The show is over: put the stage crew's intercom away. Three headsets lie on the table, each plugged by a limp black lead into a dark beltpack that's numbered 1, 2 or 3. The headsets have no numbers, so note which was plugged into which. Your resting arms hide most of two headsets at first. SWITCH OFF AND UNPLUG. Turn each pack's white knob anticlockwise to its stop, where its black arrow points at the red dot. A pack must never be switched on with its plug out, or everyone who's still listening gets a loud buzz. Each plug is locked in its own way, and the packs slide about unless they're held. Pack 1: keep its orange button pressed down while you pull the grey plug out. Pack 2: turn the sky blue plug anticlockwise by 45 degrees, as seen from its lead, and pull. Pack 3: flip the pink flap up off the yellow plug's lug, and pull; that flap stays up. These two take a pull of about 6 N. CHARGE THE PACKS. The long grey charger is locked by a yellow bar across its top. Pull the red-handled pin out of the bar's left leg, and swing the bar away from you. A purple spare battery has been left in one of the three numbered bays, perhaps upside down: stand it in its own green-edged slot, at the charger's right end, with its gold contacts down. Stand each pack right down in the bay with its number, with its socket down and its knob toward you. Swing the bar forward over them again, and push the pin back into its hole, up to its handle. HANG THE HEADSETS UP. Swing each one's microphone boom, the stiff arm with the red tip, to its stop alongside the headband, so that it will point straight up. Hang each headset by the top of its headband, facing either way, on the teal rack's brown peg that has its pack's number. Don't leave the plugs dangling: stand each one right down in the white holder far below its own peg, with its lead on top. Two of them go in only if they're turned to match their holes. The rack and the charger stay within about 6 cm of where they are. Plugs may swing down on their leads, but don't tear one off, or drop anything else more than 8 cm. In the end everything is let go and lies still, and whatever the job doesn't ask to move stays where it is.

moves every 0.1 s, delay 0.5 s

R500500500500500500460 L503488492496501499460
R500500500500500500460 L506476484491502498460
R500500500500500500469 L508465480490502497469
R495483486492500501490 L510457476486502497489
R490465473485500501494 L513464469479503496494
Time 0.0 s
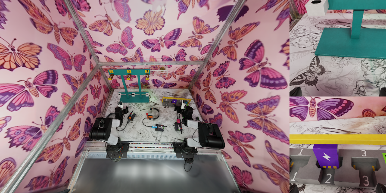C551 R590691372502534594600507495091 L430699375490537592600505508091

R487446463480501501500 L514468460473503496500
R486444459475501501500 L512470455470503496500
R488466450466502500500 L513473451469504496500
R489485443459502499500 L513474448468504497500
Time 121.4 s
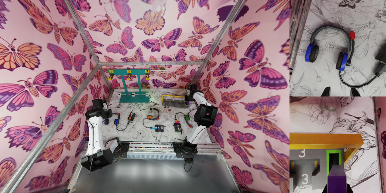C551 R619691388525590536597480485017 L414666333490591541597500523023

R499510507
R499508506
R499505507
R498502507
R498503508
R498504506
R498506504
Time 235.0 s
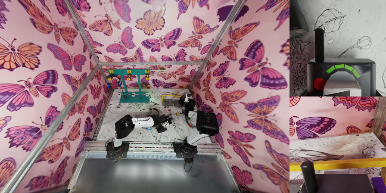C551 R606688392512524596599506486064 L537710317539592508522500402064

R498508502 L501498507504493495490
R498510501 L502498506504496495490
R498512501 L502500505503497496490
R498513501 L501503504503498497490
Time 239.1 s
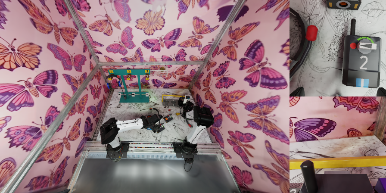C551 R606694395511518598599505488064 L520699322541587527555500416085

L471493528509490490500
L479492523508492491500
L482490523509493491500
L480491526510492491500
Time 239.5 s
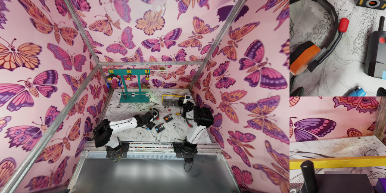C551 R606694395511518598599505488064 L509697329542584534564499423085

L471492531511490490500
L481492523509493492500
L483490523510493492500
L481489525511493491500
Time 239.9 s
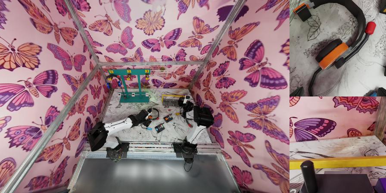C551 R606694395511518598599505488064 L500697336543579542571498430085

L472491529512490491500
L468491532513489491500
L470489532514489491500
L472488532515490492500
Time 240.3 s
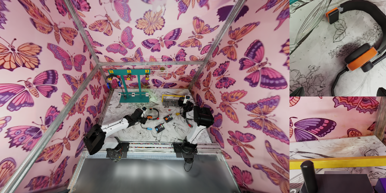C551 R606694395511518598599505488064 L491697344542574552579498439085

L472487532516490493500
L471486533517491493500
L470488533517491494500
L480490524513494496500
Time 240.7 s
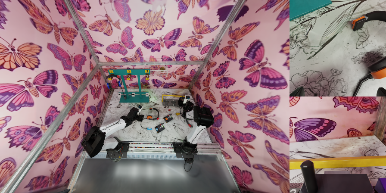C551 R606694395511518598599505488064 L480698352538568563587498451085

L481491524513495497500
L477490526515494497500
L468494530515491497500
L477494522513494497500
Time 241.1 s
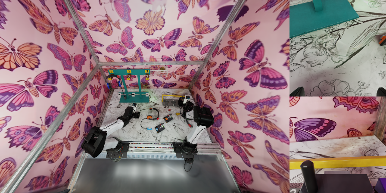C551 R606694395511518598599505488064 L467696362530557576593498464085

R503501501 L479490523515494498500
R506501502 L476488526516494498500
R508500503 L468491529517492498500
R507499503 L476491522514494499500
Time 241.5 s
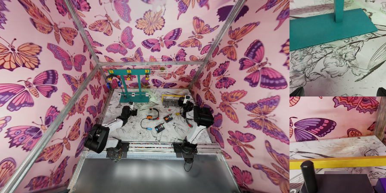C551 R606694395511518598599505488064 L460697369525551582596499472085

R507499505 L477488522516495499500
R508499506 L475488525517495500500
R509499507 L469493527517493500500
R509500506 L476490523516495500500
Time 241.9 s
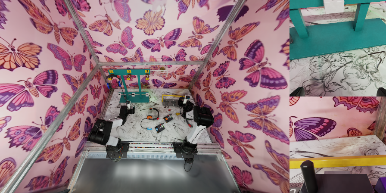C551 R606695395511518598599505488064 L451698376517544588598499481085

R507499506 L483483523517497501500
R507498505 L485480521517498501500
R506498505 L485485520515497501500
R506497504 L487489515513498501500
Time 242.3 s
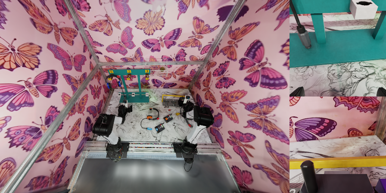C551 R607695396510518598599505489064 L442702382510538592599500490085

R506497504 L490489513512499501500
R507496504 L491488511511499501500
R507496505 L492489510510499501500
R506496504 L493490508509499501500
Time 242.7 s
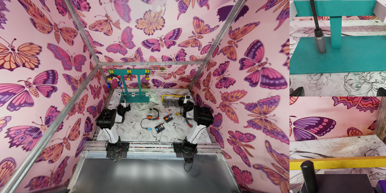C551 R607696396510519598599506489064 L436703388505529596600500495085

R505496504 L492492508508499501500
R505496504 L492493507508499501500
R505496504 L494492506507500501500
R505496504 L497492504506500501500
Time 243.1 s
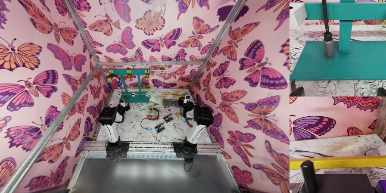C551 R607696396509519598599506490064 L433703391502524597600501497085

R504496503 L499491503505501501500
R504496502 L499491502505501501500
R504496501 L499492502505501501500
R504496500 L499492502505501501500
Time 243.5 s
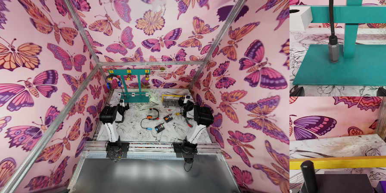C551 R607696397509519598599506490064 L431704393501521598600501499085

R503496500 L499494502504501501500
R503497500 L500497501
R503497500 L501498501
R503497500 L501499500
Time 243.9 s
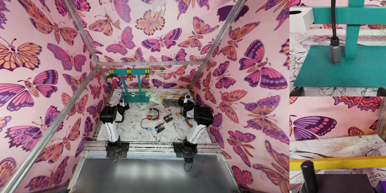C551 R607696397509519598599506490064 L431703393501519598600501499085

R503497500
R503497500
R503497500
R503497500
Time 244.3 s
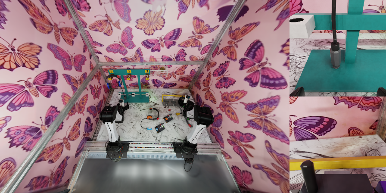C551 R607696397509519598599506490064 L431701393501517599600501498085

R503497500
R503497500
R502497500
R500499499502501498490 L500501500499499500462
R497500499503501496490 L500501500499500500462
R495502496505501495490 L500501500499499500480
R494504493505502495490
R493507491505502495490
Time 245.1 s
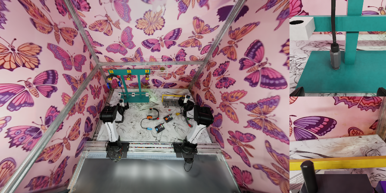C551 R607696397508519598599506490064 L431701393502516599600502498085

R492508490505501496490
R492509490504501497490
R493511490 L498499500
R493513491501501500490 L498498500
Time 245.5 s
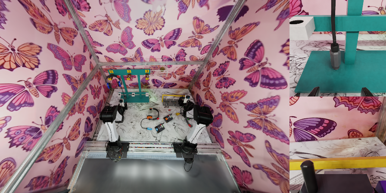C551 R607696398509515598599503490064 L431701393502516599600502498048

R493515491 L499498500
R494517492 L500498500
R495519493495499502490 L500498500
R495520493494501502490 L498500515
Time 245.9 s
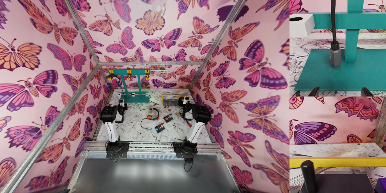C551 R607696397510508599599499490064 L431702393501518598600502498048

R494522494493503502490 L496502528
R494522494493503502490 L496505533
R495521494493503502490 L497515528496502500500
R495520495493501502490 L498521521494502500500
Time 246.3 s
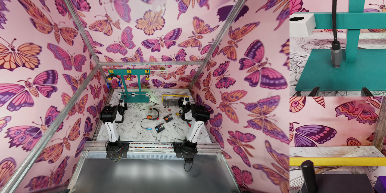C551 R607696396510503599599498490064 L431702393501518598600502499048

R496520495493500502490 L498520519494501500500
R496519496494500502490 L499518516495502500500
R496519496494500502490 L500517509495502500500
R496518496494500502490 L501516507496502500500
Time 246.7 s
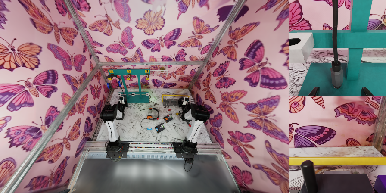C551 R607696396511502599599498489064 L430699403501513599600502499048

R496517497494500502490 L501516506496502500500
R496516497494500502490 L501516508497502500500
R496515498494500502490 L501515508497502500500
R496515498495500502490 L502514508497502500500
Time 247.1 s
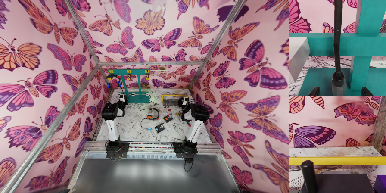C551 R607696396511502599599498489064 L430700410500514599600502500048

R496514499495500502490 L502514508497502500500
R496514499495500502490 L502513506497502500500
R496514499495500502490 L502514502497502500500
R496514499495500502490 L503514500497502499500
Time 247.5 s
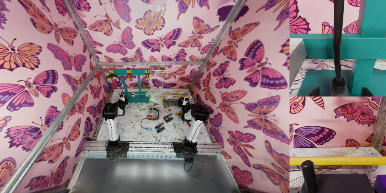C551 R607696396511502599599498489064 L429701412500515599600502499048

R496514499495500502490 L503514499497502500500
R496514499495500502490 L503514499497502500500
R496514499495500502490 L503513499497502500500
R496514499495500502490 L503511500497502500500
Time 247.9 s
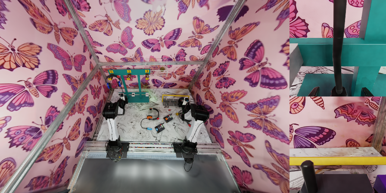C551 R607696396511501599599498489064 L429701414500514599600502499048

R496514499495500502490 L502506500
R496514499495500502490
R496514499495500502490
R496514499495500502490
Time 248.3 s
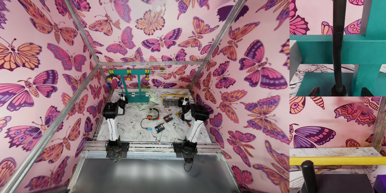C551 R607696396511501599599498489064 L430703414501516599600502499048

R496514499495500502490
R496514499495500502490
R496514499495500502490
R495516497491498503490 L499500500500499500460
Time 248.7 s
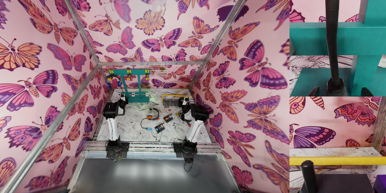C551 R607696396511501599599498489064 L430705414502518598600502498048

R495518495488496503490 L499500500500499500460
R495522493487495503490 L499500500500499500479
R494524491487495504490 L499500500500499499488
R493523491488500504490 L499500500500499499488
R493524491489504504490 L499500500500500499488
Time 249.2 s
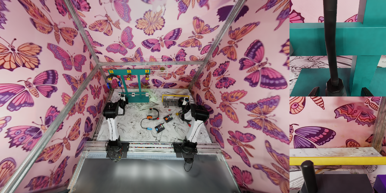C551 R607696396511501599599498489064 L430705414502518598600502497025

R494525491489506504490 L499491488
R494525490489505504490 L498483475
R494526490489504504490 L498475464
R494526490489504504490 L498473472
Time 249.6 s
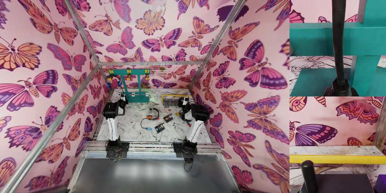C551 R607697396509503600600498491064 L430705414502518598600502497020

R495525490490503504490 L498460481503500500490
R497524490490503503490 L498453484502501500490
R497523491491502503490 L497447481500501500490
R496523491491501503490 L498456486
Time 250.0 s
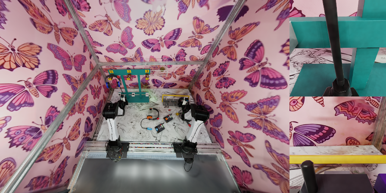C551 R607697396512504599599498488064 L430705408502521598600502498020

R496521492492501503490 L499464488
R496520492493500503490 L499476489496501500490
R496519493493500503490 L499476490495501500490
R496518493493500503490 L498469491
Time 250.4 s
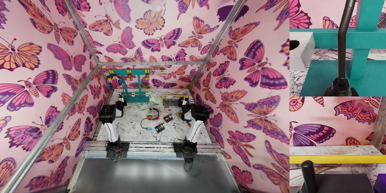C551 R607697396512504599599498488064 L428691403501520598600501499020

R496518494494500503490 L499469494
R496518494494499503490 L499473496500502501490
R496516495495499503490 L497480498
R496515495495500503490 L494482500
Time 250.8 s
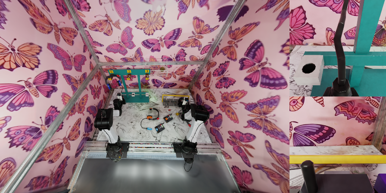C551 R607697396512504599599498488064 L427685400501523597600501499020

R496514496495500502490 L493483501
R496513496495500502490 L493482502503501500490
R496512497496500502490 L494482503503502501490
R496511497496500502490 L495483502503502501490
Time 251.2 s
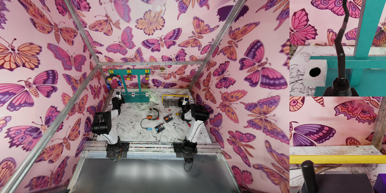C551 R607697396512503599599498489064 L426680400501526597600501499020

R496511497496500502490 L498484501503502501490
R496511497496500502490 L500486500503502501490
R496511497496500502490 L502486500504502500490
R496511497496500502490 L501485500504501500490
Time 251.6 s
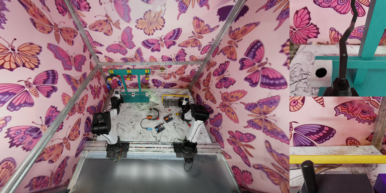C551 R607697396512503599599498489064 L424680400500527596600501499020

R496511497496500502490 L501484501504501501490
R496511497496500502490 L501485501504501501490
R496511497496500502490 L501485501504501501490
R496511497496500502490 L501486500504501500490
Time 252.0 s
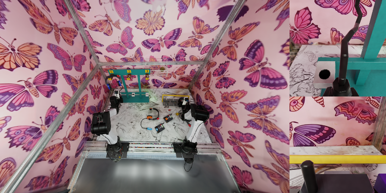C551 R607697396512503599599498489064 L423680400501528596600501499020

R497510497496500502490 L500488500503501500490
R498510497496500502490 L500492500
R499510497496500502490 L500496500
R499510497497500502490
R499510497497500502490
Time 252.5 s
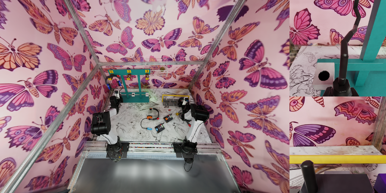C551 R607697396512503599599498488064 L423678401502527596600501498020

R499510497496500502490
R499510498496499502490
R499509499496499502490
R498509499496499502490
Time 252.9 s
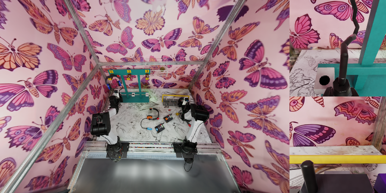C551 R606697396512503599599498488064 L423676401502525597600501498020

R497509499497499501490
R498509499497499501490
R499509499497499501490
R498509499497499501490
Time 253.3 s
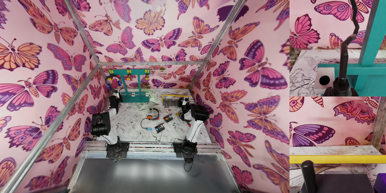C551 R607697396512503599599498488064 L423676401502525597600501498020

R498509499497499501490
R498508499497499501490
R499508499497499501490
R498507499497499501490
R498507499
R498506499
R498506499
R498506499
R498506499
R498506499
R499506499
R499506499
R499506499
R498506499
R499509498496499501490
R500513498494499502490
R499519497492497502490
R498525496490496503490
R498532494487496503490
R497529494489496502490
R497532494488499502490 L489499504497499500490
R497535493487502502490 L479498508494499501490
R497535493487502501490 L477498516489499500490
R499535493487502501490 L480499524486500500490
R500529495489500501490 L493511526483502500490
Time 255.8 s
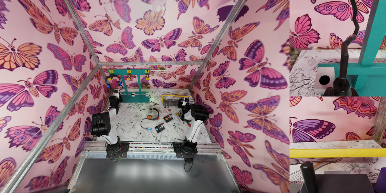C551 R607700395512507599599500488064 L423676400502525597600501498020

R501523496492499501490 L500526522480502499490
R501522496492498501490 L502533512482502499490
R499518498494498500490 L501532506486501499490
R499514499496498500490 L501526503490501500490
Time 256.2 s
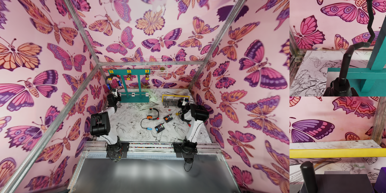C551 R607700395513507599599500487064 L417670405500527596600502500020

R499511500497498500490 L500521505493500500490
R499509500497498499490 L500517506495500500490
R499508500497498499490 L500514506496500500490
R499506500498498499490 L500513506496500500490
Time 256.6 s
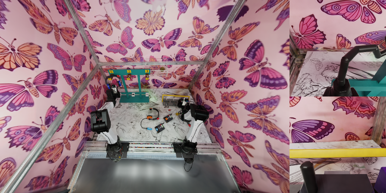C551 R607700395513506599599500487064 L416673410501538593600502499020

R499502501499498499490 L500513507497500500490
R499500501500498499490 L500515507497500500490
L500513507497500500490
L500510506
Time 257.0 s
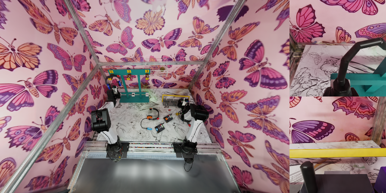C551 R607700395513506599599500487064 L416676410501541591600501499020

L500508506
L500508506
L500508506
L500508506
